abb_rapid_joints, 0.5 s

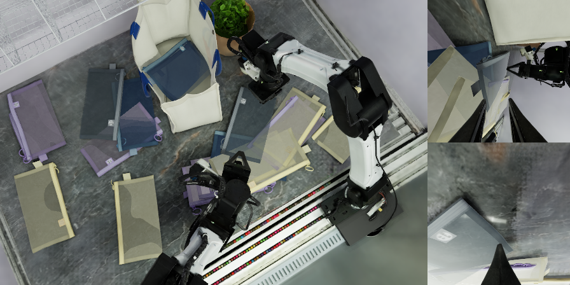R joints 9 121 87 -61 0 -1, 372 -250 17, -8 -2 -100, 15 -99 0, 0. L joints -63 102 38 35 -16 -97, 239 -71 70, 60 -63 -49, 34 -35 87, 36. Camera 102 87 1010, 22 -13 -97, -51 -86 0
T_ROB_R: MoveAbsJ [8.7,121.4,87.3,-60.7,-0.1,-1.2], vmax, fine, tool0;
T_ROB_R: g_MoveTo 0.0;
T_ROB_L: MoveAbsJ [-63.0,102.1,37.8,35.4,-15.8,-97.2], vmax, fine, tool0;
T_ROB_L: g_MoveTo 36.3;

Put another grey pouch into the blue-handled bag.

T_ROB_R: MoveAbsJ [8.8,122.5,86.4,-61.9,-0.1,-1.4], vmax, fine, tool0;
T_ROB_L: MoveAbsJ [-62.9,110.0,37.7,43.0,-14.8,-96.2], vmax, fine, tool0;
T_ROB_L: g_MoveTo 36.8;
